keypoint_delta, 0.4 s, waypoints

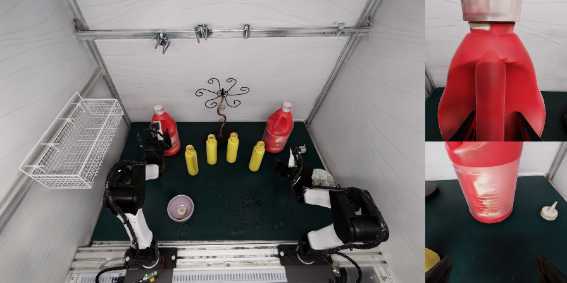R 361 781 530, 1 40 91, 100 4 -3, 94. L -254 690 652, -3 6 100, 100 0 3, 45. Camera 880, 0 76 64, 100 0 0

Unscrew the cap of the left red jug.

R466475458551493510497489495 L496503504456500498546501501
